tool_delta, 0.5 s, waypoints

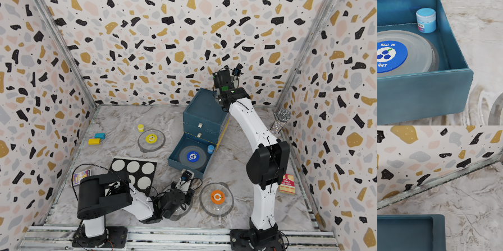R 196 581 664, 36 58 74, 90 0 -44, 45. L 15 809 354, 54 33 77, 82 -2 -57, 0. Camera 866, 0 77 64, 100 0 0

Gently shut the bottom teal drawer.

R485500510499499499499 L499499503501499500500
